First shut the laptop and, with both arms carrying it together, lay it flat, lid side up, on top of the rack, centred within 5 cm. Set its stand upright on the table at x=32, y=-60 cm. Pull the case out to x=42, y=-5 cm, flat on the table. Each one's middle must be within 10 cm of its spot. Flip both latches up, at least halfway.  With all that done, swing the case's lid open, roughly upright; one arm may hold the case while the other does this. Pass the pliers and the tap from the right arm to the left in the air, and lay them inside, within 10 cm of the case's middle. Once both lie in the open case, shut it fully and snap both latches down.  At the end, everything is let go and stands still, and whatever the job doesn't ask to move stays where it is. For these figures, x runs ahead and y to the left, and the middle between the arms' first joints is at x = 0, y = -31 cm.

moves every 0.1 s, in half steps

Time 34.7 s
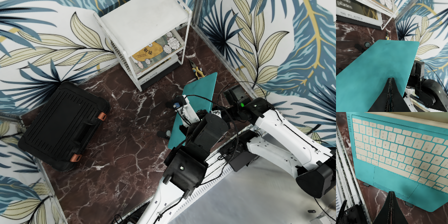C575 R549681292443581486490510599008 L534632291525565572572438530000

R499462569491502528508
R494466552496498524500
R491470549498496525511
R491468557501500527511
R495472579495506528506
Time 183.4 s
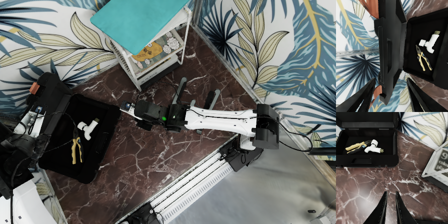C575 R469666296434573519530502595019 L393627268441573536571567480062

L472484503495502511500
L473488501496502509500
L474488502496502509500
L478488500497500508500
L483488501500500507500
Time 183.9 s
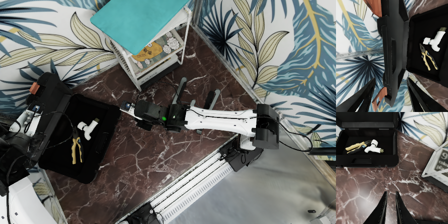C575 R469666296434573519530502595019 L390627269440572535568569477062

L488490499
L489490498
L489490498
L489490498
L491490499
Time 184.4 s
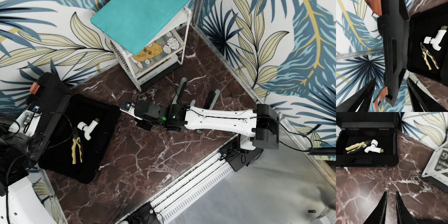C575 R469666296434573519530502595019 L389627269439571535568569476062

L493490500
L496492502
L496492502
L499494502
L499496502
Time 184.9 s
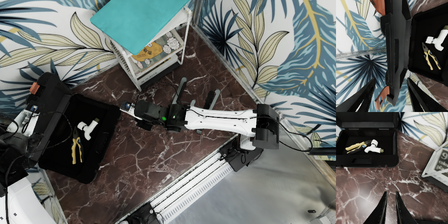C575 R469666296434573519530502595019 L388626269438570535567571477062

hold
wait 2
L485522512
L468544522
L456566530498502499500
L451586537495504497500
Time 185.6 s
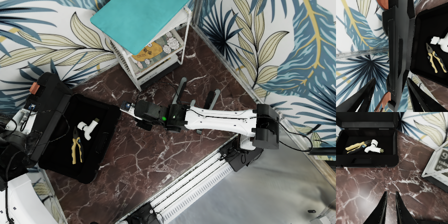C575 R469666296434573519530502595019 L383630271436569535566572478062

L467568531498506496500
L484538523
L520520506503506499496
L547518495
L574528482499504497487
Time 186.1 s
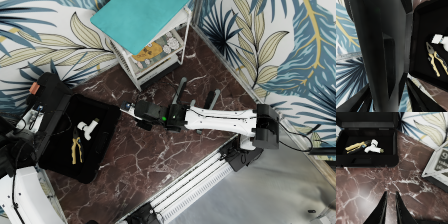C575 R469666296434573519530502595019 L382640272438571533567570475057

L587514479504502501489
L578506480506502499494
L575516481506500499491
L574522480507498500491
L574530475506498499494
